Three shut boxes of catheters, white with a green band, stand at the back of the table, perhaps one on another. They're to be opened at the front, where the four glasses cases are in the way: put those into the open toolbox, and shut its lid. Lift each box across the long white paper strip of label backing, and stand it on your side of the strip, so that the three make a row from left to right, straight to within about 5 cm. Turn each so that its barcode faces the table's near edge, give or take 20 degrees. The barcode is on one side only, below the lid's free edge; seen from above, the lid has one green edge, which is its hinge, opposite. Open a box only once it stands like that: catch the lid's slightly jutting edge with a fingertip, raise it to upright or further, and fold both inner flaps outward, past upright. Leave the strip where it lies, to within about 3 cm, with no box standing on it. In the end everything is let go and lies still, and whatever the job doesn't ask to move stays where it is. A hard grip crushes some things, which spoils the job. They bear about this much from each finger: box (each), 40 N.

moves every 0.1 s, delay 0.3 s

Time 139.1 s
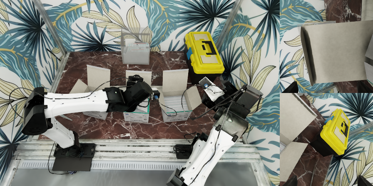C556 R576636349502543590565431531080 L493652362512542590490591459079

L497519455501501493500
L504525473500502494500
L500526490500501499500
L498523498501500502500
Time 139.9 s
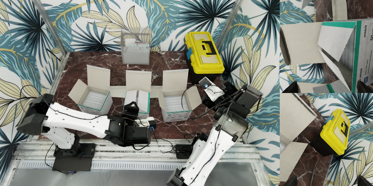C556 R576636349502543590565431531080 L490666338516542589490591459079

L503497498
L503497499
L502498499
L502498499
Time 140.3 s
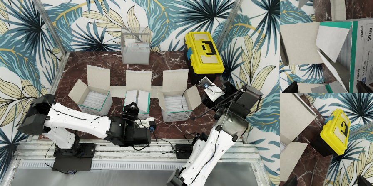C556 R576636349502543590565431531080 L491667338516542589490591459079

L501499499
hold
hold
hold
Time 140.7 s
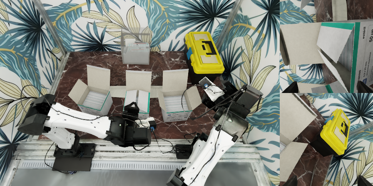C556 R576636349502543590565431531080 L491666339516541590491591460079

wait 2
L504499504500502500500
L507499509499504499500
L506499514499504500500
L504498517499503500500
L504496518
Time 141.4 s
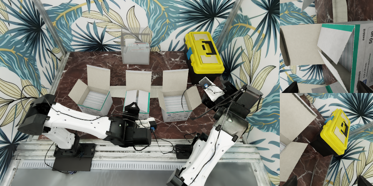C556 R576636349502543590565431531080 L492667338518540590491592461079

L504497517498503499500
L502498517498502500500
L499497517498502501500
L494493513497502503500
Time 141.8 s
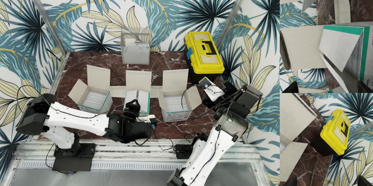C556 R576636349502543590565431531080 L492667344518540590490592462079

L490489510497502504500
L485482508497503503500
L480479508497503503500
L472479508497502501500
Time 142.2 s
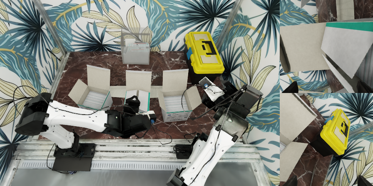C556 R576636349502543590565431531080 L491666348516540590488592462079

L467483507497502501500
L467490505498501500500
L470495504498500499500
L482500502
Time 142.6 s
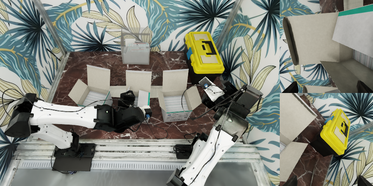C556 R576636349502543590565431531080 L484658351517540590490592461079

L491502502498501501500
L514504500498501499500
L532506499499499495500
L540514496499499495500
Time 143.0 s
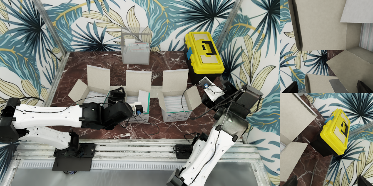C556 R576636349502543590565431531080 L477655352517539591493592462079

L539514494500500492500
L528512494500500493500
L521511496500500494500
L520507497500500497500
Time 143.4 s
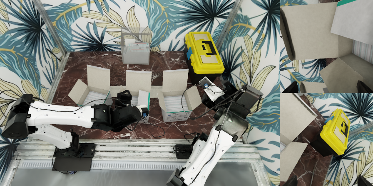C556 R576636349502543590565431531080 L485663351515541590489591460079

L522502498499500498500
L525496498499500499500
L526493498499501499500
L518488500499501501500
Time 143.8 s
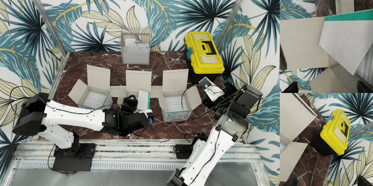C556 R576636349502543590565431531080 L490668349515541590488591460079

L511485502499501503500
L514478504
L519475505499500501500
L528479504500500501500
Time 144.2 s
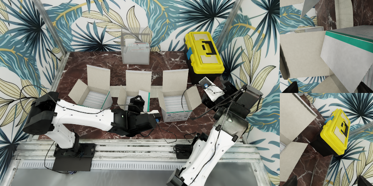C556 R576636349502543590565431531080 L497666349516542590488591460079

L532483503500499501500
L534489501500500500500
L533491500499501498500
L520494499
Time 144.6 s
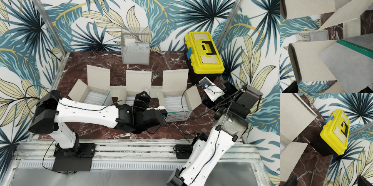C556 R576636349502543590565431531080 L506659350516541590490591460079

L511494499
L486496497499499500500
L468495494499497501500
L454490484500496502500
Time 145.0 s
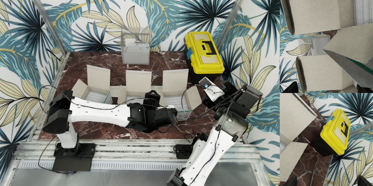C556 R576636349502543590565431531080 L513658350517541590490591460079

L447482476500496501500
L464478471500500498500
L478481471500502498500
L488490483
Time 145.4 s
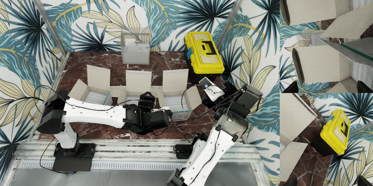C556 R576636349502543590565431531080 L504656345514541590490591460079

L491495493
L493494500
L495493502
L496493502
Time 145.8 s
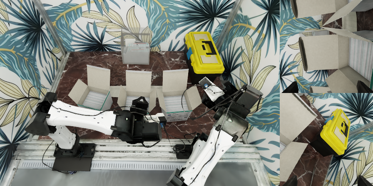C556 R576636349502543590565431531080 L500653338518541589490591460079

L497493503
L498493502
L499494501
L499495501
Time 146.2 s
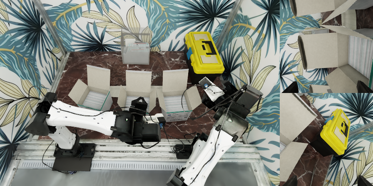C556 R576636349502543590565431531080 L499653337517541590489591460079

L499496501
L499498501
hold
hold
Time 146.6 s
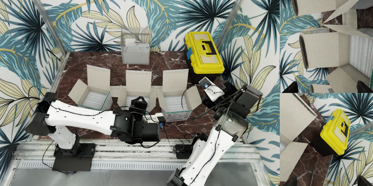C556 R576636349502543590565431531080 L499652337517541590490591460079

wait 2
L480503500490495496500
L460506500480489491500
L438500501470485486500
L426496502465483484500
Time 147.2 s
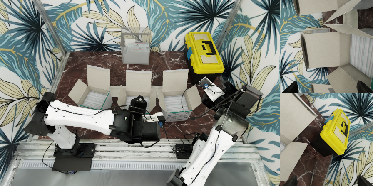C556 R576636349502543590565431531080 L498651338517541590491591460079

L423495502466487485500
L427497502468491487500
L435499502475497487500
L441501503480502487500
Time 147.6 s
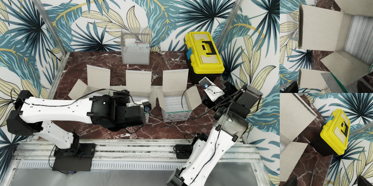C556 R576636349502543590565431531080 L477644343512560579520576439079

L448500502489509487500
L456496503496514487500
L463490504509518488500
L467483508519520489500
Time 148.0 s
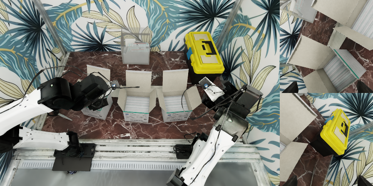C556 R576636349502543590565431531080 L449638348515570570544559432079

L467485509526514495500
L466484510531509500500
L467493506525500502500
L465500502518492502500
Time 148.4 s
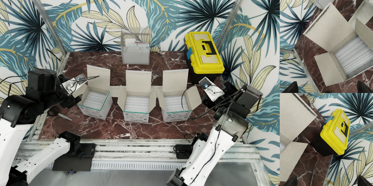C556 R576636349502543590565431531080 L426636349514562577558558443079

L486499504512500502500
L506496508508510502500
L515494511507515502500
L511495509506512501500
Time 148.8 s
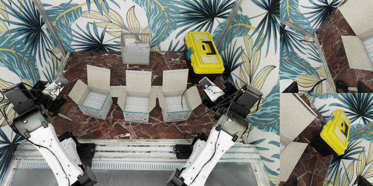C556 R576636349502543590565431531080 L406638347489548587569567472079

L509497508504510501500
L508497508504509500500
L506498507503507500500
L504499505502505499500
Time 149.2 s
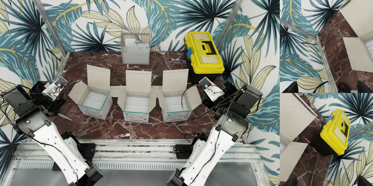C556 R576636349502543590565431531080 L408636348495545589566569469079

L502499503501503499500
hold
hold
hold
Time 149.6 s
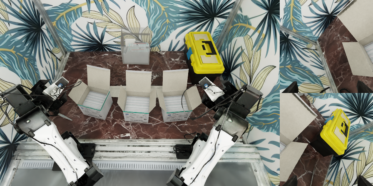C556 R576636349502543590565431531080 L410636350500542591564570468079

hold
hold
hold
hold
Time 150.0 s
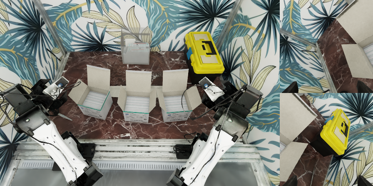C556 R576636349502543590565431531080 L410636350502542591564570467079

hold
hold
hold
hold
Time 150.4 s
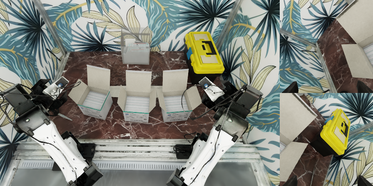C556 R576636349502543590565431531080 L410636350502542591564570467079

hold
hold
hold
hold
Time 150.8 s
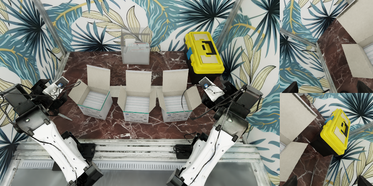C556 R576636349502543590565431531080 L410636350501542591564570467079

hold
hold
hold
hold
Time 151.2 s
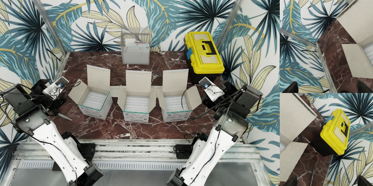C556 R576636349502543590565431531080 L410636350501542591564569467079

done
